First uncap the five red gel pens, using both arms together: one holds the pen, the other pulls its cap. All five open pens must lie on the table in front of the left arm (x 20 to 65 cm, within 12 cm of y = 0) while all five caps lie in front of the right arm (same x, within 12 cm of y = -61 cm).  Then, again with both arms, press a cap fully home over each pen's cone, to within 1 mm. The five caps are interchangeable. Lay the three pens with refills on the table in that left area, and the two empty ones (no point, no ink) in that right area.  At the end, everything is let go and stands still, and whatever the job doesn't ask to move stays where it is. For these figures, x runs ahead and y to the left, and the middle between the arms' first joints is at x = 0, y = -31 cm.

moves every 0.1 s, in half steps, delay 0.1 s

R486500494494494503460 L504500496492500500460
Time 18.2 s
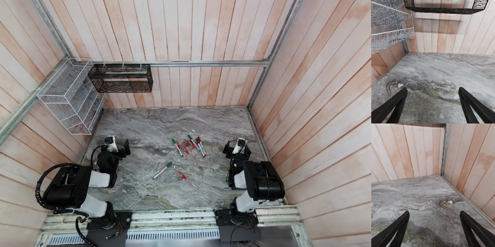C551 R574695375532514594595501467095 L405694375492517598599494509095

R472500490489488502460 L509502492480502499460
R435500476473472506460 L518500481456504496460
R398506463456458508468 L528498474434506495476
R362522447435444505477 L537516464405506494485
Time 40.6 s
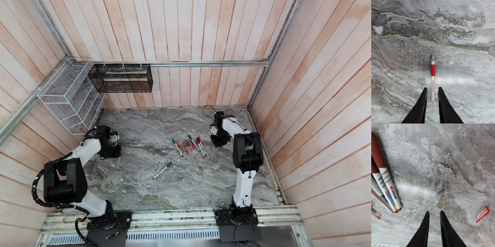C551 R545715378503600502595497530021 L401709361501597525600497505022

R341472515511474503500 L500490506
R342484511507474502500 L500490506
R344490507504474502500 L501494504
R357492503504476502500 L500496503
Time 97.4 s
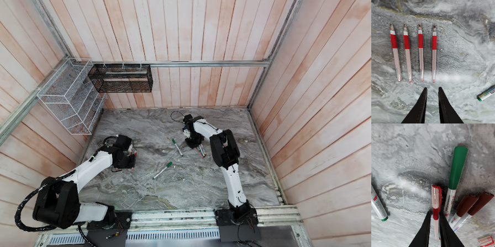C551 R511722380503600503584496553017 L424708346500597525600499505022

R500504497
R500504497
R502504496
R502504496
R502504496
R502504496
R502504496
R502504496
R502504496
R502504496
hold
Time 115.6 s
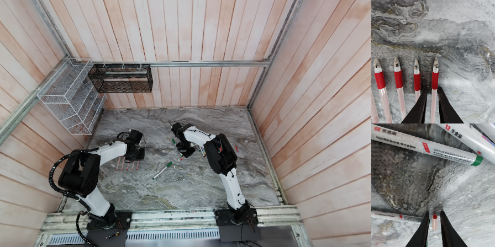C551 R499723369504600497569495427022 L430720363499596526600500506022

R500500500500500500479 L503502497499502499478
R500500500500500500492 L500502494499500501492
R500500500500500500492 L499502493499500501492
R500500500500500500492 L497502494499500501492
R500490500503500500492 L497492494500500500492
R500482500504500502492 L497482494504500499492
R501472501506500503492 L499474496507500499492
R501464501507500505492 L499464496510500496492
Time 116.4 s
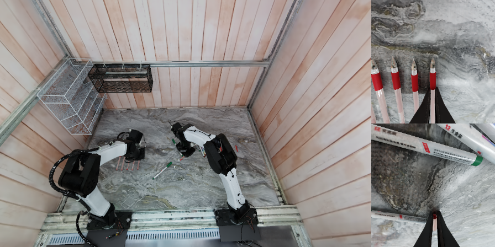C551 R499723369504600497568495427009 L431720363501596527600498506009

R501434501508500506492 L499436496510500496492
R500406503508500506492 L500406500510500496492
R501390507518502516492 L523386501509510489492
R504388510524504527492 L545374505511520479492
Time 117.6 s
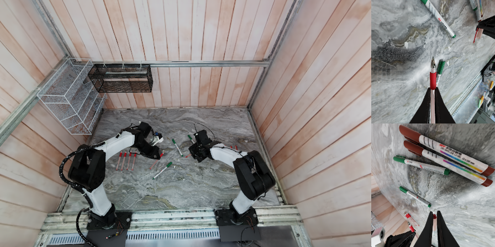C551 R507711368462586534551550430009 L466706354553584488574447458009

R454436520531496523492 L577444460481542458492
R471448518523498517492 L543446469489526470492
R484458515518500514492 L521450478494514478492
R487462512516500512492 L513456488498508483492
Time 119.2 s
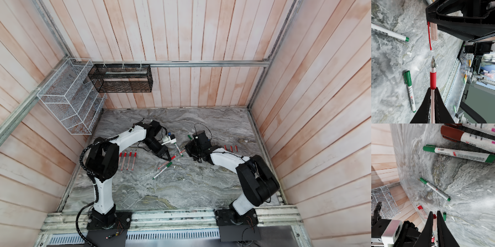C551 R499702371451574546545567441009 L479699349565567464547428450008

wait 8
R500498500502504496492
R499496499503510492492
R501496499506512489492
R503496500506514489492
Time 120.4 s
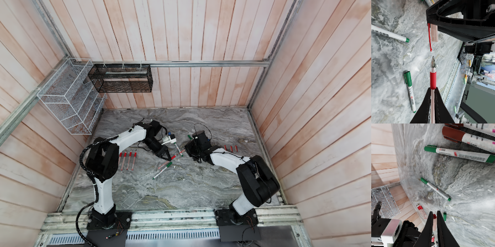C551 R499702370452574547546567442009 L479699349565567465547428449008

R508500503503514492492
R511504503500512494492
R510506502499510496492
R507506499497508497492
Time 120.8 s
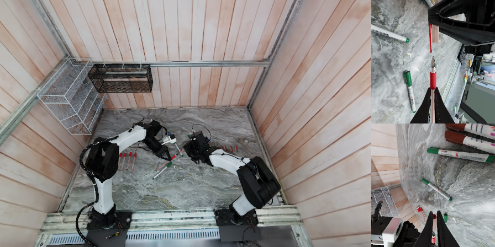C551 R499701371455574551546568443009 L479699349565567465547428449008

R506506500497508497492
R504504499497506497492
R503504497
hold
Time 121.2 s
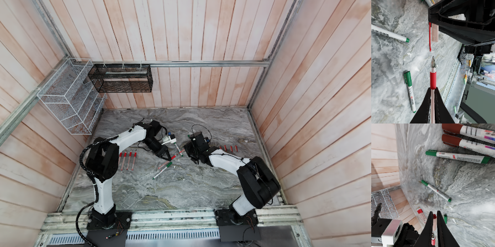C551 R500701371458575551546567441009 L479699349565567465547428449008

hold
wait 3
R494498497501498501492
R489500494501496501492
R478500485501492501492
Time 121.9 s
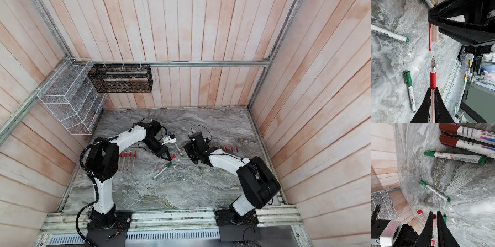C551 R500702370458575551546566440009 L479699349565567465547428449008

R473500479501490501492
R466500474501490501492
R466500474501490501492
R460498468500492503492
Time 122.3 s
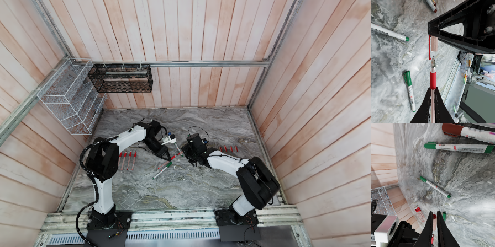C551 R496702368458575551548566442009 L479699348564567464548428450008

R452498462498492504492 L501502504
R447500456495488507492 L504500507
R446504452492486510492 L505500512506500497493
R455506460492486510492 L502500509
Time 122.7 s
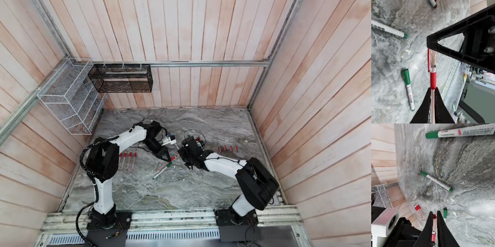C551 R492702364458575551548566443009 L479699347563568463548428450008

R447506454491480511492 L502498509
R448506455491478511492 L504498507
R450506457491478511492 L505498512
R451506458492476510492 L506498513
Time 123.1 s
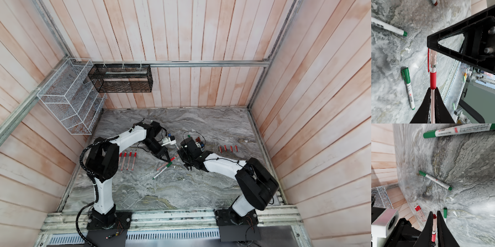C551 R492702364459575552547566441009 L478699347563568462548428450008

R450504459492476510492 L506498513
R450504459492476510492 L506498513504498496493
R451504461494476511492 L506498513504498496493
R458504465494478508492 L508498512504498496493
R462502470494478508492 L509498513504498496493
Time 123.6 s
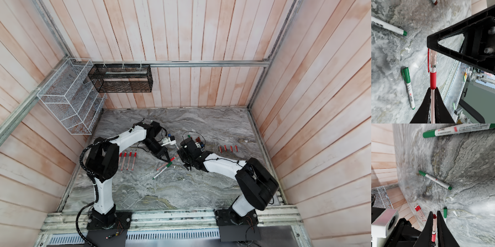C551 R492702363459575552547566441009 L478699347562568462548428450008

R474500480497482506492 L509498513503498494493
R483498491498484504492 L506498513504498496493
R486498491498484504492 L508498512
R485498489497484503492 L505498509
R482500484497484503492 L503498503
R480502481496484504492 L500496500
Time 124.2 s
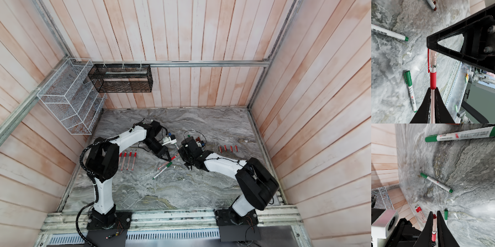C551 R493701365460574553547567442009 L479699348564568464547429448008

R480502481496484504492
R480502481496484504492
R480502481496484504492
R480502481494486505492
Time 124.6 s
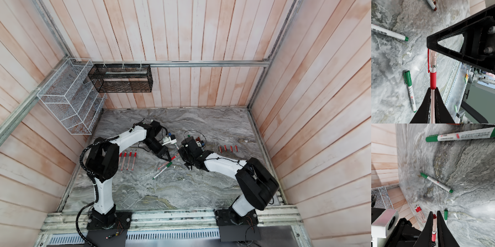C551 R492701365459574553547567443009 L479699348564568464547429448008

R482502484496488504492
R495506488496494498492 L496502496
R496506490496494498492 L494504497
R496506490496494498492 L496504498
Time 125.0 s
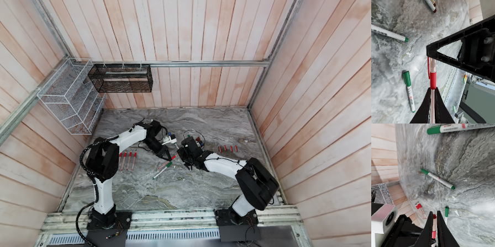C551 R491701364456574551548567444009 L479698348564568464548428450008

R498504491497494500492 L496502498
R497504494 L497504500
R497504494
R499504496
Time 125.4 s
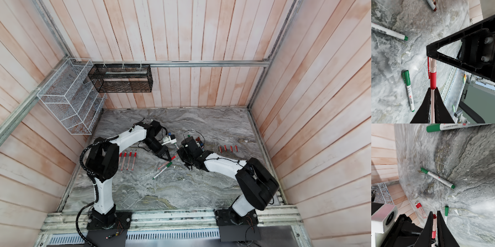C551 R490701363455574550548567443009 L479698348564568464548428451008

R499504496
R499504496
R499504496
R499504496
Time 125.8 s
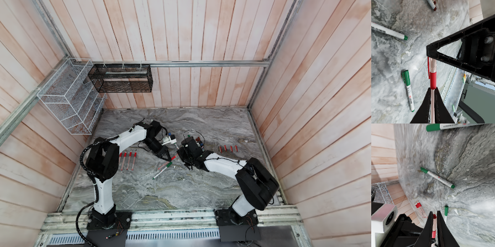C551 R490701363455574550548567444009 L479699348564567463548427451008

R500502497
R499502496
R499502496
R500502497
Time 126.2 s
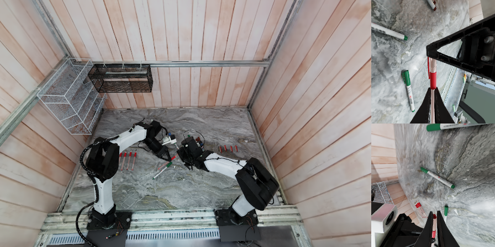C551 R490701363455574550549567444009 L479699348564567463548428450008

R500502497
R500502497
R504502502499500499492
R510502505
R523502517499504499492
R537502529499508499492
R551504538500512497492
R561504547499518496492 L497500497
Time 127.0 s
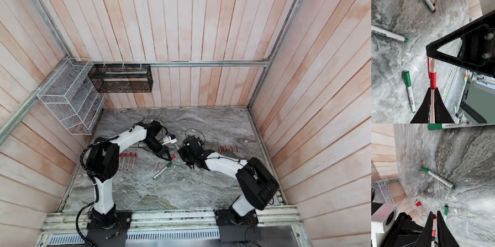C551 R491701364452574548549568445009 L480699349565567464547428449008

R564506547500522494492 L495500494
R560506543500524494492 L493500493494498503493
R552506536500524492492 L493500493493498504493
R544508530500524492492 L493500493493496504493
